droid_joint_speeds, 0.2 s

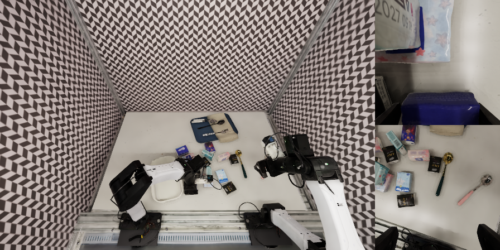R joints 3 52 73 -83 -8 -15, 179 -268 257, 44 16 -88, 34 -94 0, 89. L joints -53 95 52 -36 8 37, 167 41 22, 0 -24 -97, -100 1 0, 80. Camera -113 69 885, 63 0 -77, 0 -100 -1

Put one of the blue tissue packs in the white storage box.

[0.00, 0.00, 0.00, 0.00, 0.00, 0.00, 0.00, -0.02, -0.01, 0.00, 0.01, -0.03, -0.03, 0.38]
